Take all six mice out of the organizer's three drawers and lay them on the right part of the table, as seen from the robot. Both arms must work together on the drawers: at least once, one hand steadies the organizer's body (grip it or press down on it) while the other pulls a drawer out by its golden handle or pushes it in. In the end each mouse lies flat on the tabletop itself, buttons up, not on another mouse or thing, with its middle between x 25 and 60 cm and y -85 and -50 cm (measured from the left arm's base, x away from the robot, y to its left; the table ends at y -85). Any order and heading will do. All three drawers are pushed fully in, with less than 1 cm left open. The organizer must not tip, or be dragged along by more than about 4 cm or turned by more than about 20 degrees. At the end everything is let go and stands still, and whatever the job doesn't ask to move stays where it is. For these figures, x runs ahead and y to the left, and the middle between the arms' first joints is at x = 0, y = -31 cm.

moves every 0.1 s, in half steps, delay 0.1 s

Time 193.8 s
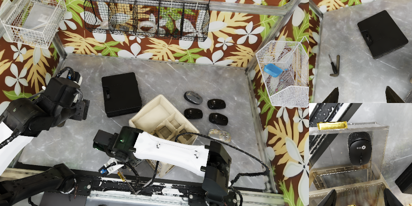C559 R481690302497598520439482577061 L435650338500574567598515484066

R484520503496492504500
R484518501497492506500
R486518501496492504500
R486518501496492504500
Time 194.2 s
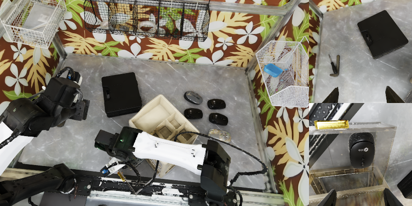C559 R482693302498598518438485577061 L435650338500574567598515484066

R486516501499494506500
R486514499499494506500
R486508499499494506500
R482500500499494508500
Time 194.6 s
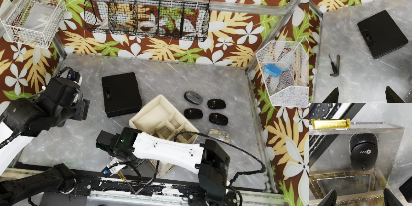C559 R482696302499598517436486576061 L435650338500574567598515484066

R484500499499496506500
R484500499499496506500
R484498499499496506500
R486498499499496506500
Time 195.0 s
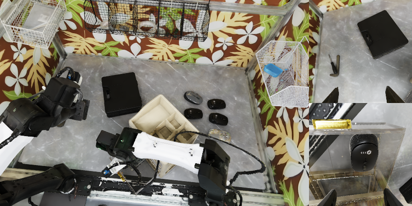C559 R482696302498599517436486575061 L435650338500574567598515484066

R488498501
R492498501
R496498500
hold
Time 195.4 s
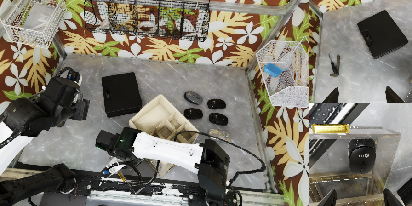C559 R480697302496599516435485575061 L435650338500574567598515484066

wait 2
R498504502
R498510502
R496516504
R498520504
R500524502
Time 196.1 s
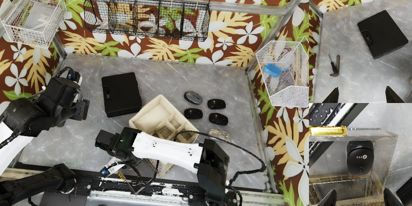C559 R479697303495598516435484574061 L435650338500574567598515484066

R502526502
R502526502
R502522500
R502522500
